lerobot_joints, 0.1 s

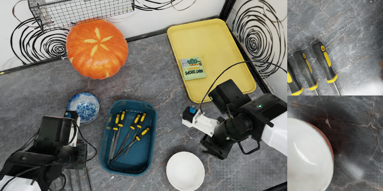R joints 10 80 57 -65 -18 -23, 220 -213 121, -1 31 -95, 55 -79 -26, 25. L joints -26 95 66 -43 -2 -4, 330 149 102, 30 -11 -95, -37 -93 -1, 19. Camera 148 -3 754, 41 -13 -90, -31 -95 0
{"right_j1.pos": 10.1, "right_j2.pos": 79.6, "right_j3.pos": 56.8, "right_j4.pos": -64.7, "right_j5.pos": -17.5, "right_j6.pos": -23.5, "right_grip.pos": 29, "left_j1.pos": -25.7, "left_j2.pos": 95.1, "left_j3.pos": 65.9, "left_j4.pos": -42.6, "left_j5.pos": -1.5, "left_j6.pos": -4.5, "left_grip.pos": 22}

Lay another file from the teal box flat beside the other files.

{"right_j1.pos": 10.1, "right_j2.pos": 79.6, "right_j3.pos": 56.8, "right_j4.pos": -64.7, "right_j5.pos": -17.5, "right_j6.pos": -23.5, "right_grip.pos": 30, "left_j1.pos": -31.0, "left_j2.pos": 99.5, "left_j3.pos": 73.3, "left_j4.pos": -47.0, "left_j5.pos": -0.7, "left_j6.pos": -4.0, "left_grip.pos": 24}
